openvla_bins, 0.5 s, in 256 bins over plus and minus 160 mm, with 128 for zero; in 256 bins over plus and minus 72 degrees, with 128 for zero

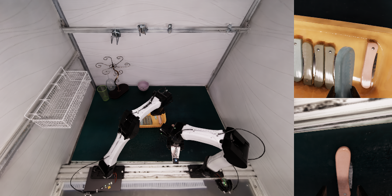R 182 336 796, 8 69 72, -99 -5 15, 37. L 62 122 919, -12 45 88, 98 -8 18, 18. Camera 879, 0 -64 -77

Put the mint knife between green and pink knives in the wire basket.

128 128 128 128 128 128 102 128 128 128 128 128 128 39
